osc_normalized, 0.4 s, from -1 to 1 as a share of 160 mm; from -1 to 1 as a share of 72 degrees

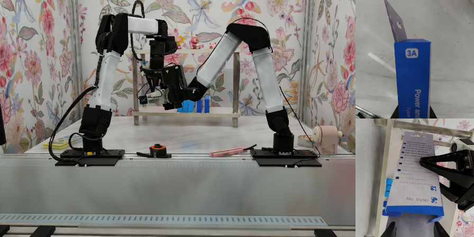R 233 76 181, 98 20 -8, 5 15 99, 40. L 316 132 187, 9 7 -99, 60 -80 -1, 21. Camera -1071 -17 333, 98 4 -19, 4 -100 -1

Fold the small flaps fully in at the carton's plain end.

[0.000, -0.001, -0.002, 0.065, 0.010, -0.006, 0.16, -0.043, -0.070, 0.001, 0.004, -0.001, -0.059, 0.59]
